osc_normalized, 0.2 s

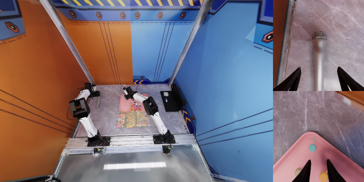R 499 71 52, 51 42 -75, 62 -78 -1, 32. L 491 443 101, 47 6 -88, 13 -99 1, 72. Camera -130 -42 892, 65 -2 -76, -3 -100 0

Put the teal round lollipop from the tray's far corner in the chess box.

[0.018, 0.034, -0.004, -0.001, 0.001, 0.006, 0.31, 0.000, 0.000, 0.000, 0.000, 0.000, 0.000, -0.57]
